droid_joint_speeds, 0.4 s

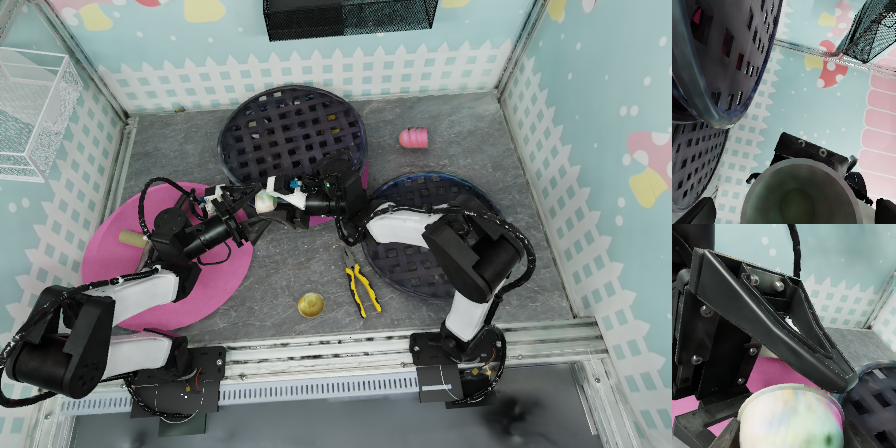R joints 42 100 51 37 -38 -19, 291 86 189, 18 97 -16, 97 -15 20, 57. L joints -19 75 18 55 40 -100, 288 97 187, 53 -85 -3, 20 9 98, 91. Camera -139 -50 899, 46 -1 -89, -6 -100 -2

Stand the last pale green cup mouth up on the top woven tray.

[0.00, 0.00, 0.00, 0.00, 0.00, 0.00, 0.52, 0.00, -0.02, 0.00, -0.03, 0.00, 0.00, 0.16]
